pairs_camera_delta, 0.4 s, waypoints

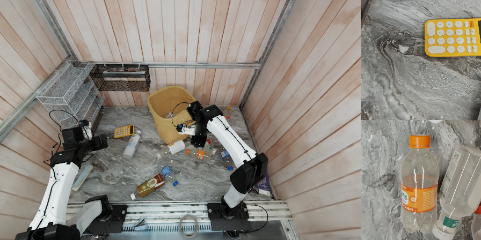R 89 103 774, -6 51 86, 26 -82 51, 69. L -435 104 764, -16 -12 98, 98 -17 14, 94. Camera 882, 1 -64 -77

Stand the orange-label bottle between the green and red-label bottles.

R: position x=-35 y=+83 z=+117 rotation rx=+7.6 ry=+1.4 rz=-0.7 grip=-1 | L: position x=+0 y=+0 z=+0
